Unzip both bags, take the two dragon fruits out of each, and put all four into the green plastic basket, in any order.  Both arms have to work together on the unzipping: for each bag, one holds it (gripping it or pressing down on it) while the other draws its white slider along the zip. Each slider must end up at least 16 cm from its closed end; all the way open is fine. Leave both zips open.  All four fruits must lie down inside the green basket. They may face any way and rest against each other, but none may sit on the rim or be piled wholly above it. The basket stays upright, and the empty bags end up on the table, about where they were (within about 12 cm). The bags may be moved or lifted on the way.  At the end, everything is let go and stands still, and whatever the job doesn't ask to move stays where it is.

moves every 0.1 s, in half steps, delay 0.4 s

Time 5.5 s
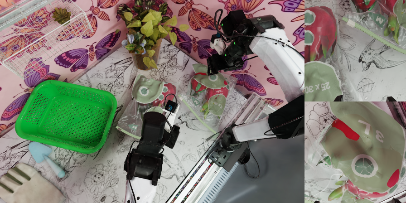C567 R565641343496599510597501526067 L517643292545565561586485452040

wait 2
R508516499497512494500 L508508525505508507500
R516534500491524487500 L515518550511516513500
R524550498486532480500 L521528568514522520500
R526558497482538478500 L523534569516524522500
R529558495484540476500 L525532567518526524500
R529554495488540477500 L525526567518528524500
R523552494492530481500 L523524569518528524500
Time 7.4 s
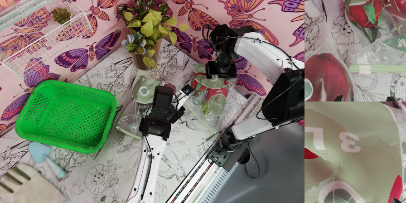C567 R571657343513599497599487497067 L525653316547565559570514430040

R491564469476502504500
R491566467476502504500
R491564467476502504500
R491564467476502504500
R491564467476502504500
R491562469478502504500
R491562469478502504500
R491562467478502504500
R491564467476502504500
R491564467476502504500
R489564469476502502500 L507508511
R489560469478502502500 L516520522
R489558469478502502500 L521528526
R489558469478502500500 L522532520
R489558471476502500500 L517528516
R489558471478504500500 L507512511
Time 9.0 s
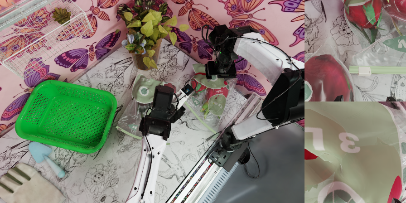C567 R571657343514599497599486498067 L525654318547565559569514429040

R491556469478504502500 L501508512
R491558469478504502500 L501506512
R491558471478504502500 L501512512
R491558471478504502500 L503518510496494502500
R491558471478504502500 L503522508496494502500
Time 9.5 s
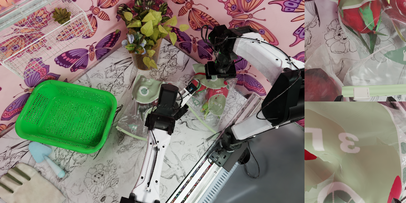C567 R571657343515599497599485498067 L530659321549565558568514428040

R489556471478504502500 L503518508496496502500
R489556471478504502500 L498514504496496504500
R491556471478504502500 L494508503498494504500
R491558469478504502500 L492506499498494502495
R491558469478504502500 L492506499498494502495
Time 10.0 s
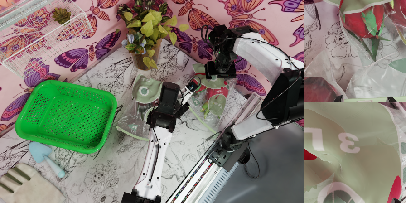C567 R571657343515599497599485498067 L531660324549564559568514428040

R491556471478504502500 L494506499498496502494
R489556471478504502500 L492506499498496502494
R489556471478504502500 L494506499498496502494
R491558469478504502500 L494504497498496502494
R491558469478504502500 L496504498498498502494
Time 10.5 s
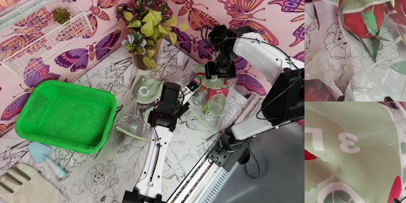C567 R571657343515599497599485498067 L532661324549565559568514428035

R491556469478504502500 L498504496498498502494
R489558471478504502500 L498504496498500500494
R489558471478504502500 L500502496498500500494
R491556471478504502500 L500500498500500500494
R491556471478504502500 L500494500500500500494
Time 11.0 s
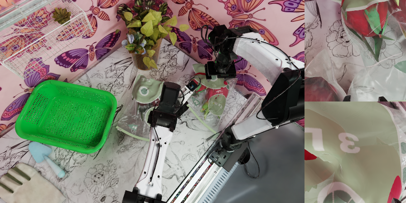C567 R571657343515599497599485498067 L531661325547565560569515429024

R491556471478504502500 L500494500500500500494
R491558469478504502500 L500494500500500500495
R491558469478502502500 L500494500500500500495
R491556471478504502500 L500496500500500500507
R489558471478504502500 L500494500
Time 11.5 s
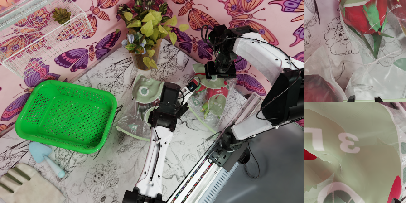C567 R571657343515599497599485498067 L531662324547566559569514429017

R491558471478504502500 L500496500
R491556469478504502500 L500494500
R489556471478504502500 L500494500
R491556471478504502500 L500496500
R491558471478504502500 L500496500
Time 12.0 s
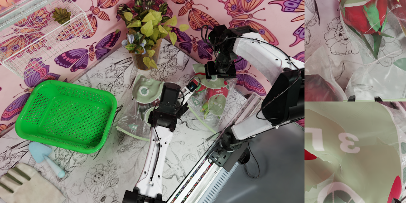C567 R571657343515599497599485498067 L531662324546566559569514429017

R491558469478504502500 L500496500
R489556469478502502500 L500496500
R491556471478504502500 L500496500
R491558471478504502500 L500496500
R491558471478504502500 L502496500
R489556471478504502500 L523498490505504494500
R489556471478504502500 L544500482509506489500
R489556471478504502500 L560514466507506487500
R491558469478504502500 L573522453505508486500
R491558469478504502500 L580526448503510486500
R491556471478504502500 L580530444501510486500
R491558471478504502500 L587534436497512486500
R489556471478504502500 L589536435498512484500
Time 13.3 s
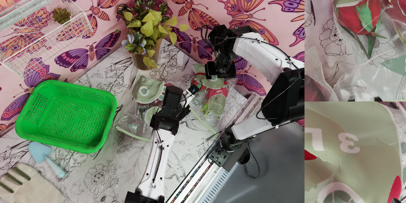C567 R571657343515599497599485498067 L534664321548565560570514430017

R491556469478504502500 L587536434498514484500
R491556471480504502500 L587538432498514482500
R489558469478504502500 L587540430496514483500
R489558471478504502500 L594544425494516483500
R489558471478504502500 L594546423491520487500
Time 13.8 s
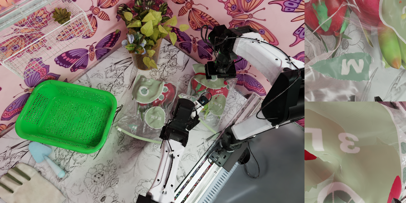C567 R571657343515599497599485498067 L545670313551563559569510429018

R489558471478504502500 L592548421489522489500
R489558471478504502500 L579544430491520489500
R489558471478504502500 L562536442491518489500
R489556471480504502500 L558536445491518489500
R489556471480504502500 L556536445491520489500
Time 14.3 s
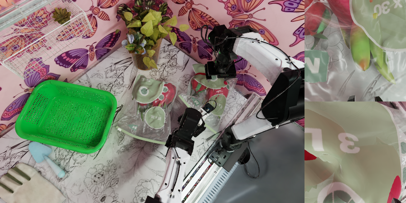C567 R571657343515599497599485498067 L552673307553560560571507429018

R489558471478504502500 L554536443489520489500
R489560471478504502500 L554538443489520489500
R489558471478504502500 L554540441489520491500
R489556471478504502500 L552540441489520491500
R489558471478504502500 L550538445489520491500
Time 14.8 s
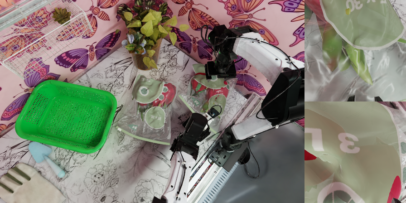C567 R571657343515599497599485498067 L556676303555560558570506429018

R489558471478504502500 L548538446489520491500
R489558469478504502500 L545536448489520493500
R489556471480504502500 L543536450489518493500
R489556471480504502500 L543534450489518491500
R489558471478504502500 L543534450489518493500
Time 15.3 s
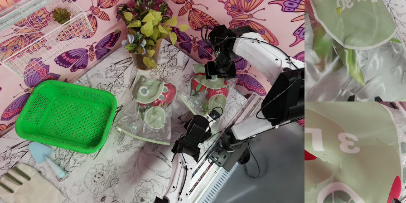C567 R571657343515599497599485498067 L558676302555560558570505428018

R489560471478504502500 L539532454489518493500
R489558471478504502500 L534530459488518495500
R489556471480504502500 L528526463488516495500
R489558471478504502500 L528526465488516495500
R489558471478504502500 L525524466490516495500
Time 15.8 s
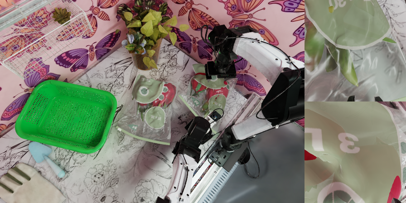C567 R571657343515599497599485498067 L559677301556559558569504428018

R489558471478504502500 L521522470490514497500
R489556471480504502500 L508512483494508499500
R489558471480502502500 L487500505
R491558473478500502500 L476492518
R491560473478500502500 L474488523504492502500
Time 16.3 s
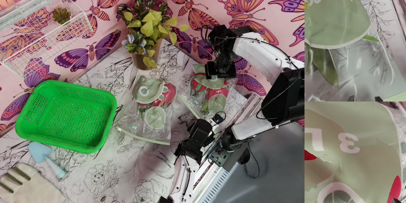C567 R571657343515599497599485497067 L564680297561559553565501424018

R491558473478498502500 L476488524504492500500
R491556473480498502500 L480488520504492500500
R491558473480500502500 L484488519504492500500
R491558473478500502500 L486488519504490502500
R491560473478500502500 L486488517504490502500
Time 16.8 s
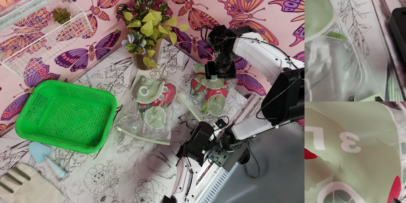C567 R571657343515599496599485496067 L566682293565560547560497420019

R491558473478500502500 L486488517504492502500
R491558473480500502500 L488488517504492502500
R491558473480500502500 L488490517504492502500
R491558473480500502500 L488490517504492502500
R494544481484498500500 L488490515504492502515
R499530490490498497500 L491490513502492500515
R502516496496498496500 L493490513504494500510
R506504499501498494500 L499490508506498501500
R504476498 L487470493503492492500
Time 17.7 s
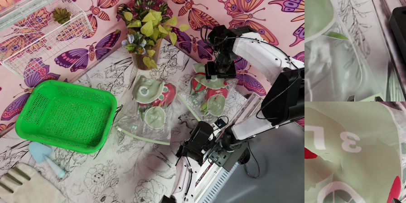C567 R571657343515599496599485496067 L566682293565561546560497420021

R504448500 L470452479496482481500
R500422500502498496500 L464442474493476469527
R499410492504496496500 L472432483494472459527
R494412479508494497495 L492434501497472453513
R487412471514490499495 L503444508495472451500
